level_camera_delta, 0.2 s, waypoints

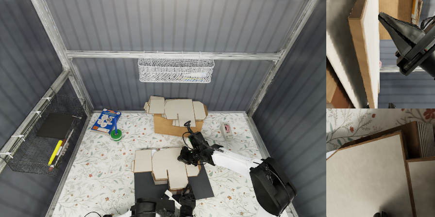R 89 822 414, -55 79 26, 78 60 -16, 0. L 122 828 267, 22 3 97, 2 -100 3, 13. Camera 902, 0 72 69, 100 0 0

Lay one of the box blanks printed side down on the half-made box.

R508510492499501498500 L500500500500500500498
